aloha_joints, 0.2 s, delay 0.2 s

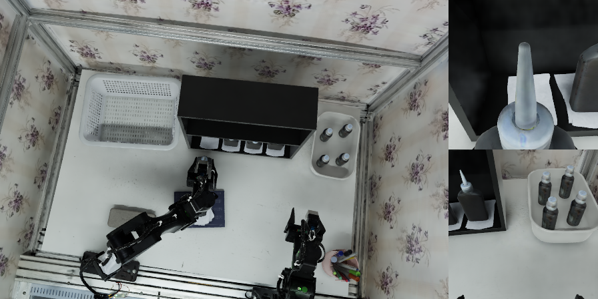R joints -2 44 30 -12 0 0, 295 -307 195, 91 -1 -42, -1 -100 0, 71. L joints -47 119 53 45 -49 -15, 420 50 81, 97 9 -23, 9 -100 -4, 53. Camera 157 -62 1481, 22 4 -97, 20 -98 1
[-0.812, 2.075, 0.930, 0.778, -0.855, -0.260, 0.56, -0.027, 0.762, 0.516, -0.207, 0.006, 0.001, 0.74]

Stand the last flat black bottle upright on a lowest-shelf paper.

[-0.804, 2.075, 0.952, 0.804, -0.847, -0.262, 0.51, -0.027, 0.762, 0.516, -0.207, 0.006, 0.001, 0.74]
